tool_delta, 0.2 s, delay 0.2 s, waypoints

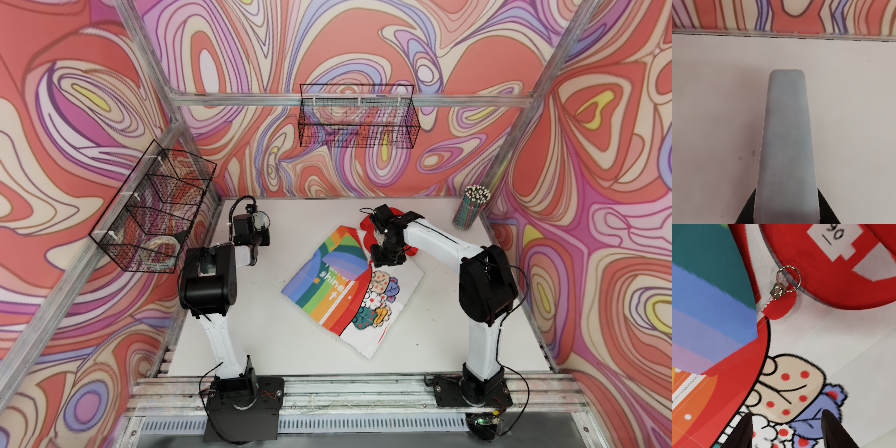R 155 791 483, -9 99 11, 99 8 14, 41. L -285 810 644, -3 56 83, 100 0 4, 24. Camera 878, 0 77 64, 100 0 0

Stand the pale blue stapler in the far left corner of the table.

R506487498504510478499 L519453540508502495476
